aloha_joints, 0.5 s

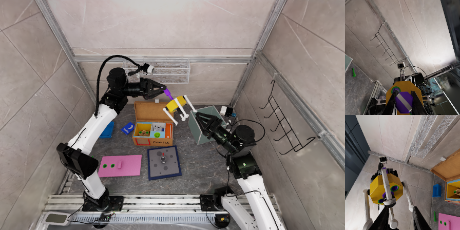R joints 13 43 54 -6 -30 76, 247 -165 444, 73 67 8, 25 -15 -96, 32. L joints -23 102 112 -4 67 -66, 348 -14 511, -1 -100 5, -49 5 87, 19. Camera -131 -48 905, 65 -1 -76, 0 -100 1
[-0.404, 1.784, 1.956, -0.063, 1.163, -1.153, 0.20, 0.224, 0.743, 0.939, -0.097, -0.520, 1.334, 0.34]

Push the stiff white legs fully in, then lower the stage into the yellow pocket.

[-0.397, 1.792, 1.965, -0.067, 1.171, -1.152, 0.00, 0.298, 0.852, 1.035, -0.085, -0.437, 1.342, 0.35]
